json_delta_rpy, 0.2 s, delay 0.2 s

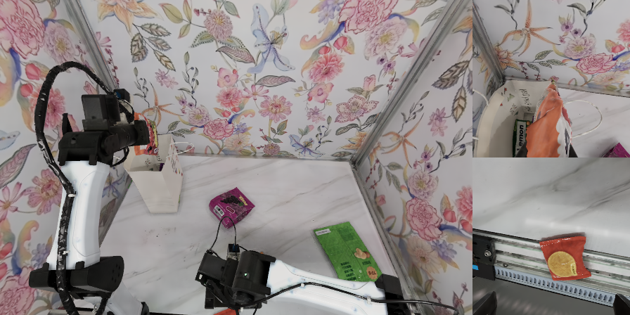R 79 46 151, 0 19 -98, 9 -98 -19, 93. L 448 336 422, 85 4 -53, 10 -99 8, 26. Camera -44 23 834, 69 3 -72, 5 -100 0

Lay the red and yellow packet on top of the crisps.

{"right": {"position": {"x": -10.3, "y": 0.2, "z": -9.4}, "rotation": {"roll": -1.7, "pitch": -0.1, "yaw": 2.5}, "grip": 1.00}, "left": {"position": {"x": 2.8, "y": 5.1, "z": -2.4}, "rotation": {"roll": 0.9, "pitch": 0.8, "yaw": -0.2}, "grip": 0.25}}
